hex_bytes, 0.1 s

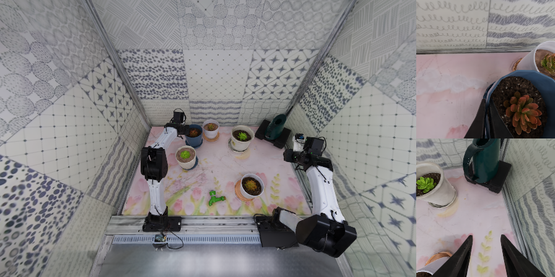R 451 654 404, 12 76 64, 98 -1 -18, 45. L -173 735 661, 8 77 63, 100 -5 -6, 7. Camera 887, 0 78 62, 100 0 0

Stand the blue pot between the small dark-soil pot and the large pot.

8008008008008008007D979991878A7B37FB866FFF
